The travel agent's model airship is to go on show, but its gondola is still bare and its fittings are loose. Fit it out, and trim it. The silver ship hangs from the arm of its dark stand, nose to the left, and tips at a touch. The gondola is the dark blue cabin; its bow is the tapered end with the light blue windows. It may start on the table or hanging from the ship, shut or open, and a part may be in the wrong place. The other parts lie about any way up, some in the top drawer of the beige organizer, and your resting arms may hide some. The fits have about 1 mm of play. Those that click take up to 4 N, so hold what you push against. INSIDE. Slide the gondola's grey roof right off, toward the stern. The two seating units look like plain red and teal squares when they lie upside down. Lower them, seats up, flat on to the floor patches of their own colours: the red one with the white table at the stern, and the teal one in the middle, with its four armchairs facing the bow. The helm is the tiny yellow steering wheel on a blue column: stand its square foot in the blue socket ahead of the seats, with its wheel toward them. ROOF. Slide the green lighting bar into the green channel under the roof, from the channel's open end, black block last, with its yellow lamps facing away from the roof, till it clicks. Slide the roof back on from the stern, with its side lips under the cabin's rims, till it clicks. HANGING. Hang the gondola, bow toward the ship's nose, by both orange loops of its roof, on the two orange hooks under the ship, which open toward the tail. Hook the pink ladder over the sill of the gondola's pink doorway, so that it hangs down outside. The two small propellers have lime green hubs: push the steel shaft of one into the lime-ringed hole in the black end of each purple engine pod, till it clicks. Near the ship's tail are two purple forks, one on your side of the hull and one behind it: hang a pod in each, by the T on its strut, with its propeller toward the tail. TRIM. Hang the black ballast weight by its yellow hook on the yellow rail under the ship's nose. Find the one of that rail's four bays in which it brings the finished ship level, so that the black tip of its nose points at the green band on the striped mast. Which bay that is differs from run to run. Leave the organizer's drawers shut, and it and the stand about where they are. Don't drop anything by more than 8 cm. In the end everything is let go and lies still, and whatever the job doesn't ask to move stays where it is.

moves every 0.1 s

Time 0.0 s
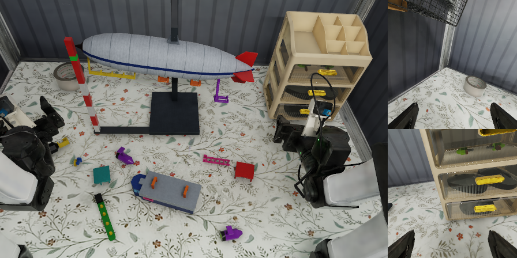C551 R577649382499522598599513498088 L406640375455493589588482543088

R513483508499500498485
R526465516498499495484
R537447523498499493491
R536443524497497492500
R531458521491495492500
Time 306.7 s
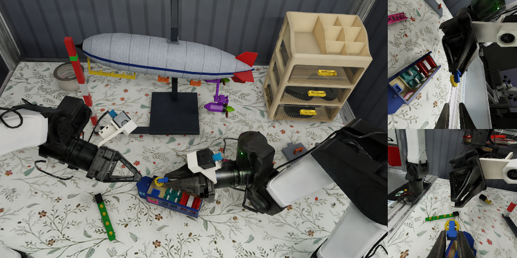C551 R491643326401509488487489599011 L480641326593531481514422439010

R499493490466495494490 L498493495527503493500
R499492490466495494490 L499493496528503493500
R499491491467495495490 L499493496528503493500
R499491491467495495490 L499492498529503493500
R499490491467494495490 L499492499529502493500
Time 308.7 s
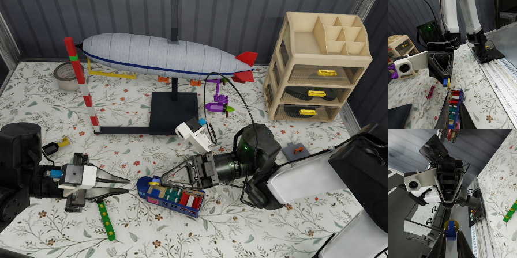C551 R490629321404496471485591539011 L478630314599514501496536407010

R500495499 L499497503505501498500
R500496499 L500498503504500499500
R500497499 L500500503
R500498500 L500500503
L500500503
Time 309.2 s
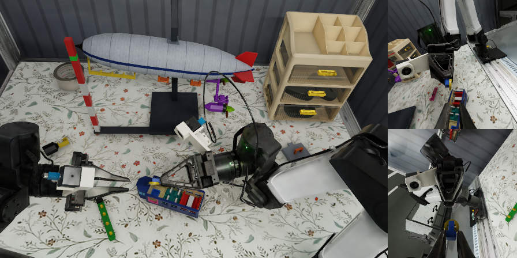C551 R490628320405496469484591538011 L478628314599513501496541409010

L499500502
hold
hold
hold
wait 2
L505502501
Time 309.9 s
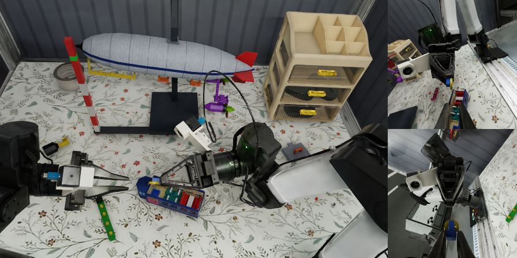C551 R490628320405496469484591538011 L477628315599513502496542410010

L509502502499501500500
L512503503
L509501504
L508500506
L508500507
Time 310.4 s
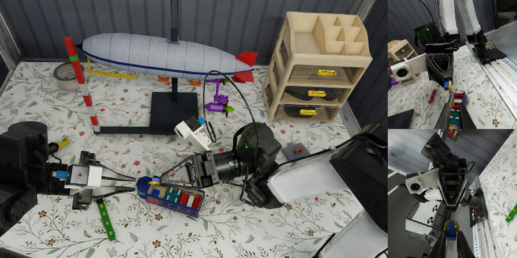C551 R490628320405496469484591538011 L480630315599513499494541409010

L509500506
L509501506500497500500
L508501506
L505500506
L503498506
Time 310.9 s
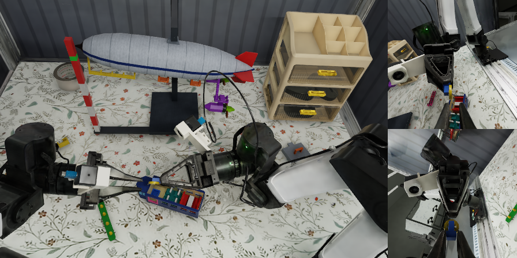C551 R490628320405496469484591538011 L483630316599512499494541409010

L502498505
L501499504
L501500504
L501500503
L501500503
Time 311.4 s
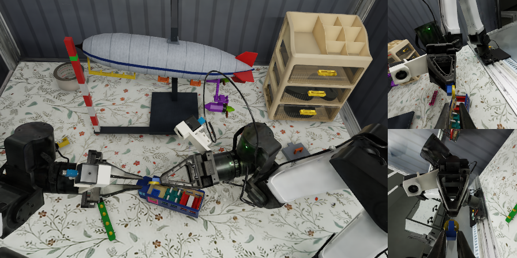C551 R490628320405496469484591538011 L483630317599512500495541409010

hold
hold
hold
hold
L503500499
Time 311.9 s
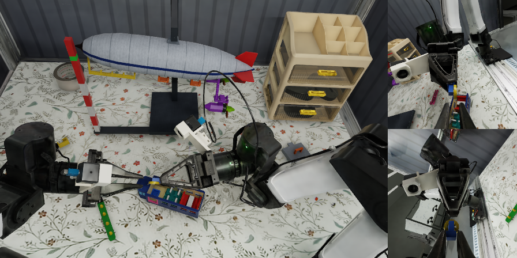C551 R490628320405496469484591538011 L484630317599513501496541409010

L506499499
L507499499
L507500500
L507500501
L506500501
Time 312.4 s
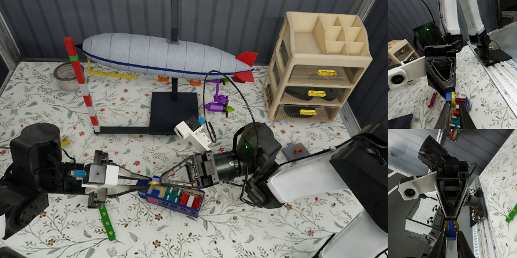C551 R490628320405496469484591538011 L487630316599513500495541409010

L504500501
L501500502
hold
hold
hold
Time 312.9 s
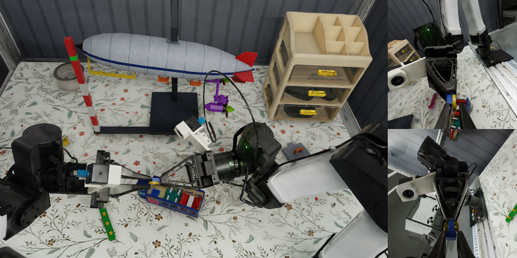C551 R490628320405496469484591538011 L487630316599513501496541409010

hold
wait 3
L500500500500500499489
L500500500500500499489
hold
hold
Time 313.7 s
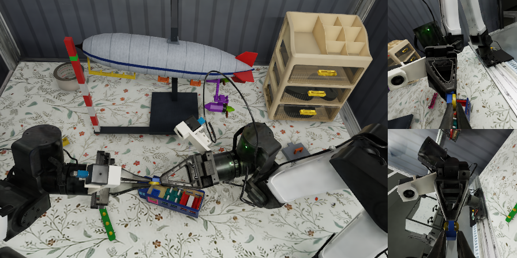C551 R490628320405496469484591538011 L487630316599512501496541409003

hold
hold
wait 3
R500499500500500500518
R500499499500500500518
R500499499500500500515
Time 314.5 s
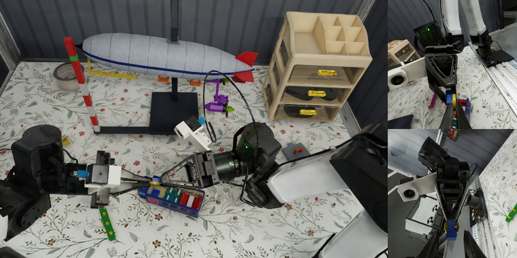C551 R490628320405496469484591538027 L487630317599512501496541409003

hold
hold
hold
R500501500
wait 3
R505502501
R510502503
R516503505
R521503506
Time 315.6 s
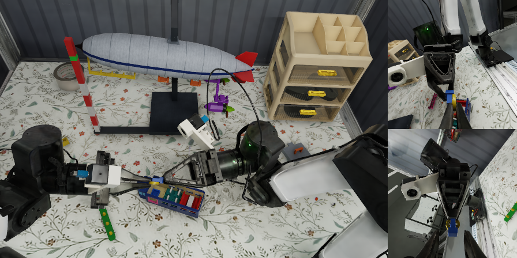C551 R492628322405496470483590539028 L487630316599512501496541409003

R530504505499501499500 L500504502495495504497
R537504505499501499500 L501508505491490508497
R543504503499507497500 L500511509487485511497
R545504500498512496500 L500511513485482513497
R535504496498511496500 L499508515488483511497
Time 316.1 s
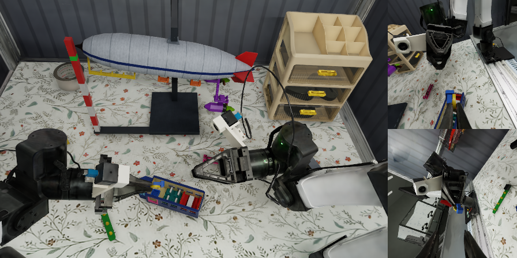C551 R508626325402497480488589544028 L488633316597521508501530405003

R534510498496513494500 L499508516488482512497
R536516502493516492500 L498510516487481513497
R530518502492514493500 L498506514490484510497
R531519500491515493500 L497506515489483510497
R534523500488516493500 L497509516488481511497
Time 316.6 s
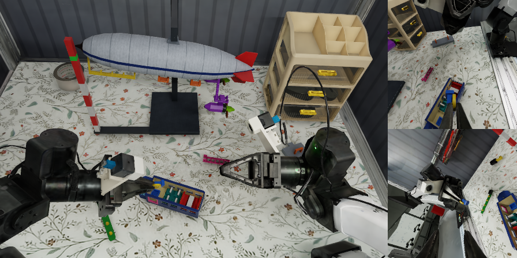C551 R521625326400501501502587549028 L488638319591536519514517402003

R530523501487514494500 L498505513491484510497
R517518497489507496500 L498506515490483511497
R504520495488500497500 L496508516488481512497
R501516496489499498500 L497509517486479513497
R500510497493499499500 L496510517486478514497
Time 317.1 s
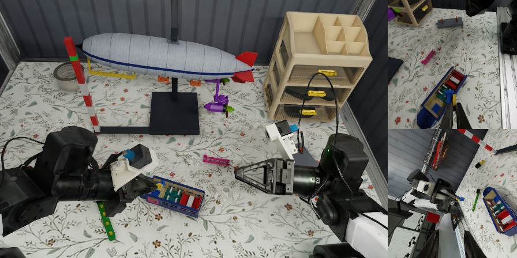C551 R527628326401506512511590543028 L489642321581552527529504404003

R500506498495499500500 L495510517486477515497
R500504499497499500500 L494511517486476515497
R500503500 L494511516486476515497
R500503499 L493512515486476515497
L493511515486476516497
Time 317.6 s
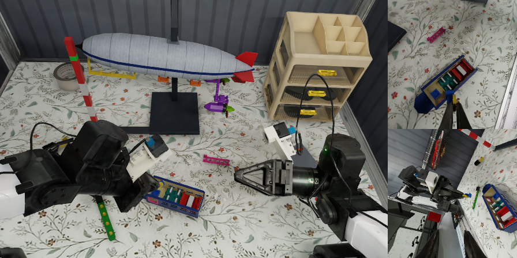C551 R527630326401507510511591540028 L490647325563571531550493414003

L492511514486477516497
L492511513486477516497
L491512512486477516497
L491512510486478516497
L491512509486478516497
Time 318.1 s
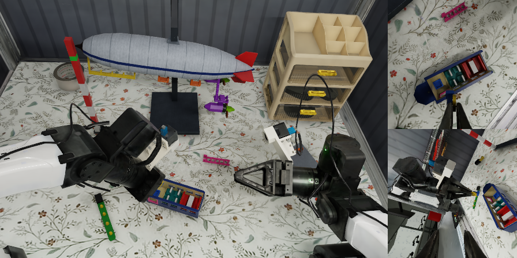C551 R527630326401507510510591540028 L490652329542587527571488430003

L491512508486479516497
L490512508486479517497
L490508505490484513497
L489507504491485513497
L488506503491486513497
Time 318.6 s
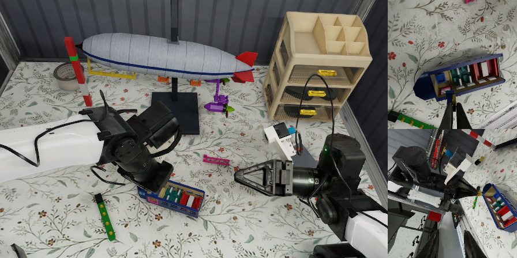C551 R527630326401507510510591540028 L490656331525595518584488447003

L491506505492487513497
L491508505491487513497
L489508504491487514497
L489508505490486514497
L488505503493489512497
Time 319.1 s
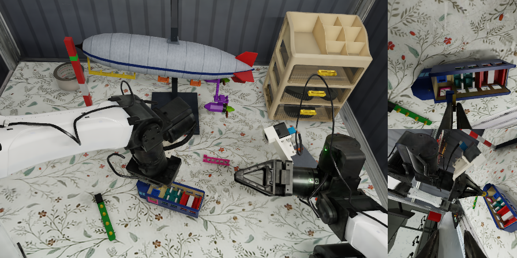C551 R527630326401507510510591540028 L492659333512599509591492460003

L487503501496493509497
L487500499498496507497
L489499501499497506497
L491499502500498505497
L492499503500498505497
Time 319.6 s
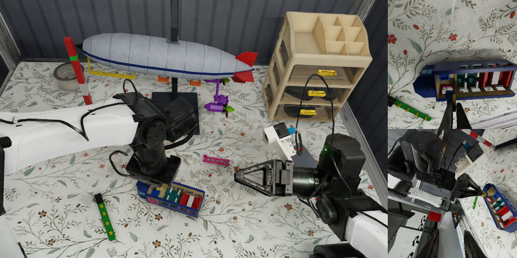C551 R527630326401507510510591540028 L490659333509599507593494464003

L493499503500498504497
L494500502500499504497
L496501501
L498501500
hold
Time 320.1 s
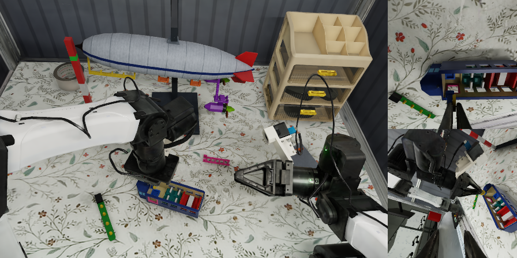C551 R527630326401507510510591540028 L488659333505600507594498465003

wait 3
L501507501
L501513502
L501513501
L499517500501500500497
L498518500
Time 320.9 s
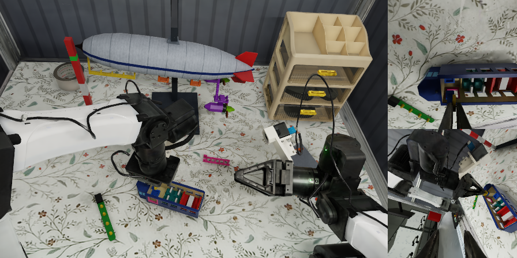C551 R527630326401507510510591540028 L489661334505600507594498465003

L498518500
L499513501
L499512501
L499513501
L497515500
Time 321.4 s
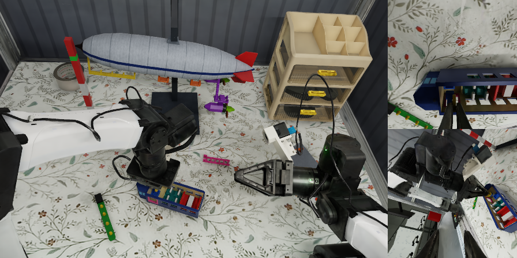C551 R527630326401507510510591540028 L489665334505600508594498465003

L497516500500501501497
L497514499
L497511500
L498508499
L497507499
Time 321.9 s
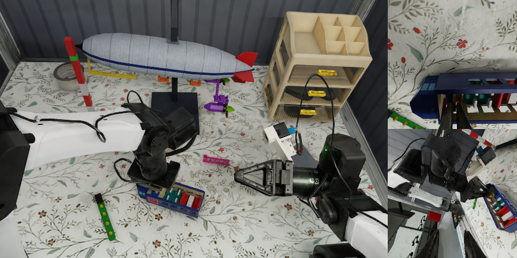C551 R527630326401507510510591540028 L489668335505599509594498466003

L497507498
L496507498
L496507498
L496505498
L498503499
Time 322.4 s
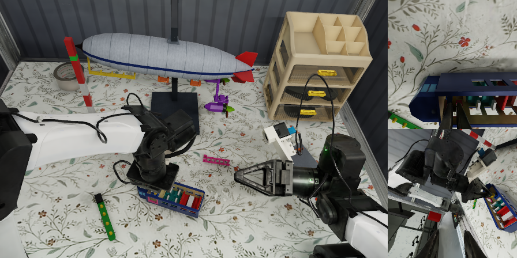C551 R527630326401507510510591540028 L488669334504600508594499465003

hold
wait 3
L500501500
L500503500
L501505500
L501506500
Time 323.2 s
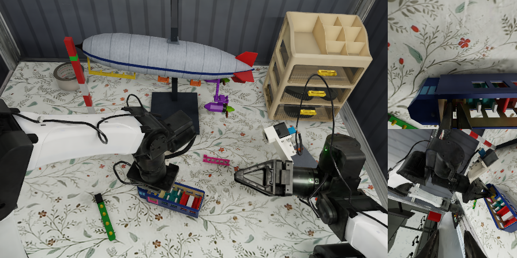C551 R527630326401507510510591540028 L489670335505600509594498465003

L501507500500500500497
L500507500
L501505500
L501504500
L500504500
L501504500
L501504500
L500504500
L500504500
L501504500
L500498499
L500493499
L500493499
L500493499
L501493500
L501493500
L501493500
L501493500
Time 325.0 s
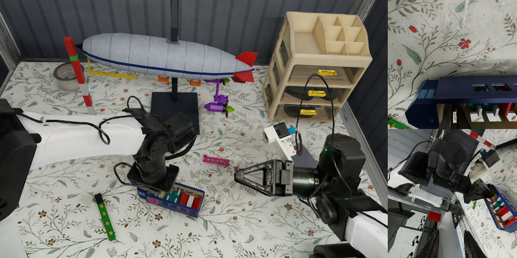C551 R527630326401507510510591540028 L489671335505600509594499465003

L501493500
L502494501
L502495501
L502496501
L502497501
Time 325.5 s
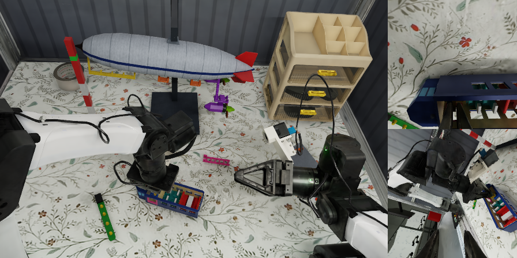C551 R527630326401507510510591540028 L488670334504600508594499465003

L502497501
L502497501
L502498501
L502499501
hold
hold
L500499499
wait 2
